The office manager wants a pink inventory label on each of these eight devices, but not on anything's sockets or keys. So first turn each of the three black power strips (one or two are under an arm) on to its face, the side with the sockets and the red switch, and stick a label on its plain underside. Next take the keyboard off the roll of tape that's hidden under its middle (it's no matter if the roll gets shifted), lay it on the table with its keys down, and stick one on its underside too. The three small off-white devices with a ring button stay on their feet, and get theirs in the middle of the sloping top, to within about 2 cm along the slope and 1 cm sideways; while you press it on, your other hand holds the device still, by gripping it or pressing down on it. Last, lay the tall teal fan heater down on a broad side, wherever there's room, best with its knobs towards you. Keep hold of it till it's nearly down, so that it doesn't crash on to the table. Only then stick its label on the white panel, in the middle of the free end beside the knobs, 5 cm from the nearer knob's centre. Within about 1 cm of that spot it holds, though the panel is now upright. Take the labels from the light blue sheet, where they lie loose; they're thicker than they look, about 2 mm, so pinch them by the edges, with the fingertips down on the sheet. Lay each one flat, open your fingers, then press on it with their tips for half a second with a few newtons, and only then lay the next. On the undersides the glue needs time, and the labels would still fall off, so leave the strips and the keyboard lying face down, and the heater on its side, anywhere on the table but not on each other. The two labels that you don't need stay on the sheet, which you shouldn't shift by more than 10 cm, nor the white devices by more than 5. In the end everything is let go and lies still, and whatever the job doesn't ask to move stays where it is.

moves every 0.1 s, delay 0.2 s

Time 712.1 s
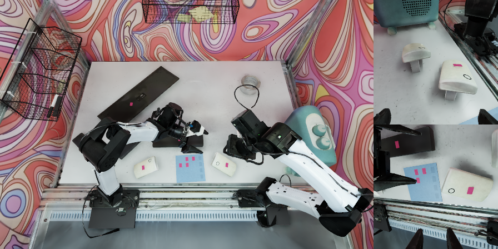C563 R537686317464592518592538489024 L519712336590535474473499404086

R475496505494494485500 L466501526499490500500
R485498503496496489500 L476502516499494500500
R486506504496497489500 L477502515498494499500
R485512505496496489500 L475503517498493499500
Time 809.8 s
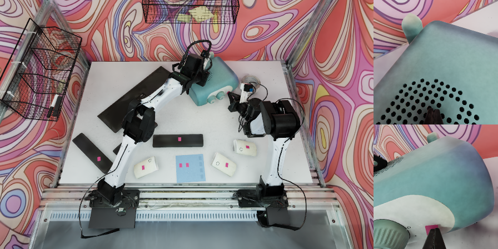C563 R554722406455515588585538537000 L524709427544560566583500444000

R502489499 L500513497497501501500
R501486499 L500513497497501501500
R501483500 L500513497497501501500
R501481501503500500500 L500513497497501501500
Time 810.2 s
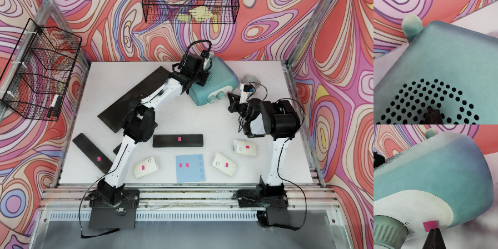C563 R554724405455517587585539536000 L524709427544560566583500444000

R500482502504500500500 L500513497497501501500
R500484502504500500500 L500513497497501501500
R500484503504500500500 L500513497497501501500
R499484504504500500500 L501513497497501501500
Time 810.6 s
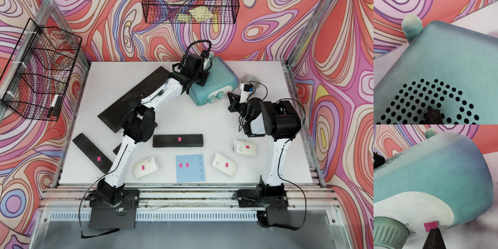C563 R554723405455518587585539536000 L524709427544560566583500444000

R499484504504500500500 L500513497497501501500
R499485503504500500500 L500513497497501501500
R498486503503500500500 L500513497497501501500
R498486504503500500500 L500513497497501501500
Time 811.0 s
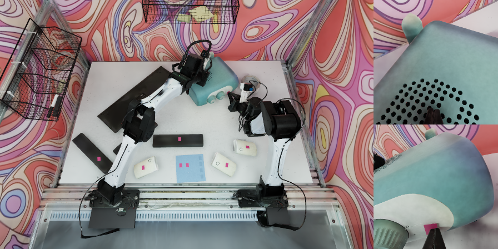C563 R554723406455518587585539536000 L524709427544560566583500444000

R498485504504500500500 L500513497497501501500
R498485504504500500500 L500513497497501501500
R498486503504500500500 L500513497497501501500
R498485504504500500500 L500513497497501501500
R498485503504500500500 L500513497497501501500
R500500500500500500500 L500513497497501501500
L500513497497501501500
L500513497497501501500
L500513497497501501500
L500513497497501501500
L500513497497501501500
L500513497497501501500
L500513497497501501500
L500513497497501501500
L501513497497501501500
L500513497497501501500
L500513497497501501500
R500497501502500500500 L501513497497501501500
R500494501 L501513497497501501500
R500491502504500500500 L500513497497501501500
R500488502506500500500 L500513497497501501500
R500486502507500500500 L500513497497501501500
R499483502508500500500 L500513497497501501500
R500483502508500500500 L500513497497501501500
R500484502508500500500 L500513497497501501500
R500485502507500500500 L500513497497501501500
R500486502507500500500 L500513497497501501500
R500487502506500500500 L500513497497501501500
R500488502506500500500 L500513497497501501500
R500489502505500500500 L500513497497501501500
R500489502505500500500 L500513497497501501500
R500489502505500500500 L500513497497501501500
R500489502505500500500 L500513497497501501500
R500489502505500500500 L500513497497501501500
R500490502505500500500 L500513497497501501500
R500490502505500500500 L500513497497501501500
R500490502505500500500 L500513497497501501500
R500490501505500500500 L500513497497501501500
R499491501504500500500 L500513497497501501500
R499493501503500500500 L500513497497501502500
R499495500 L500513497497501502500
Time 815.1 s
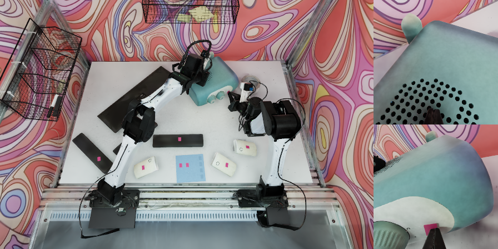C563 R554722406455516588585538536000 L524709427544560566583500444000

R499497500 L500513497497501502500
R499498500 L500513497497501501500
R499498500 L500513497497501502500
L500513497497501502500
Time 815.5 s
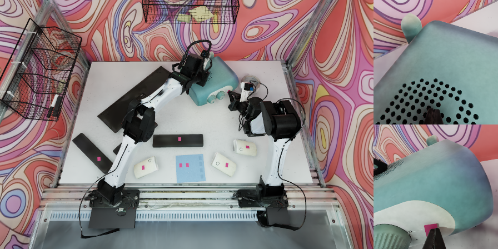C563 R554721407455515588585538537000 L524709427545560566583500444000

R499508495497499500500 L500513497497501501500
R500518490492499500500 L500513497497501502500
R502519484492500500500 L500513497497501502500
R505520478492501500500 L500513497497501502500
R506520479491501500500 L500513497497501501500
R507519484491501500500 L500513497497501501500
R507517489491501500500 L497498494498501501500
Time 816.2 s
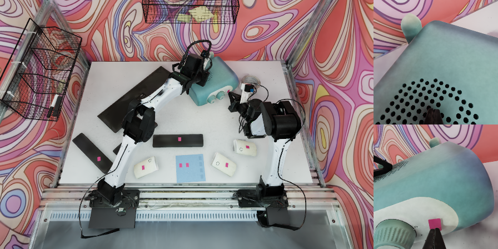C563 R554720404455513588585537538000 L524709427545560566583500444000

R508518489491500500500 L494484491499500500500
R509520488490500499500 L492473489500500500500
R510520487490500499540 L493473490
R510519486490500500540 L495474495
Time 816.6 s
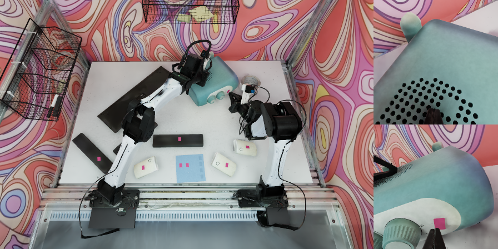C563 R554718403455510589585536539000 L524709426544561566583500444000

R511518486490500500540 L497475501504499498500
R512518486490500500531 L497474503505499497500
R511518485490500500523 L498473504506499497500
R511517484490500500508 L497473504506499497500
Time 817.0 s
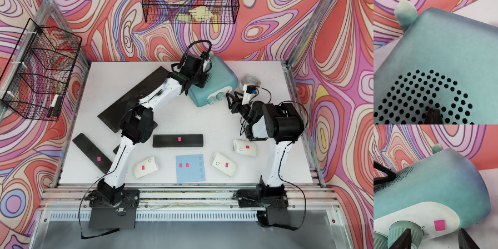C563 R555715401455508589585535540055 L523709423544564563582499443000

R511518484490500500500 L494469500505499497500
R511517485490500500500 L491463497506498497500
R511518485489500500500 L481456494505497497500
R510519485489500500500 L473449493506496497500
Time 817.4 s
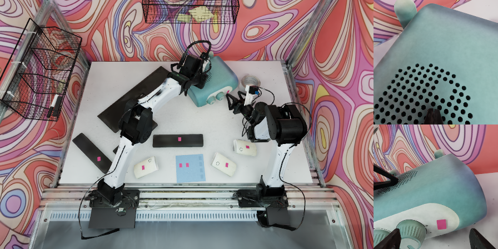C563 R557712399454506589585534541070 L522709421543566561582499443000

R509521486488500500500 L475447499507496496500
R509524487488500500500 L472444503508495495540
R509524487487500500500 L464444508509493495540
R510524487487500500500 L458450507507492497540
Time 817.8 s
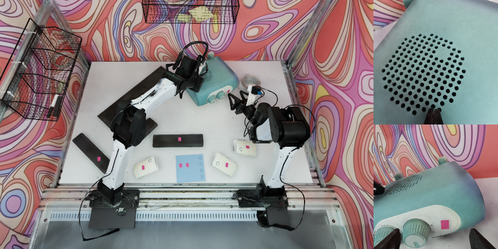C563 R558709397454504589585533542070 L516706413540572557582499443008

R510523486487500500500 L456451506507491497531
R509525486486501500500 L457452505507491497523
R509528485485501500500 L459455503507492498508
R508531487485500501500 L469458508508493497500
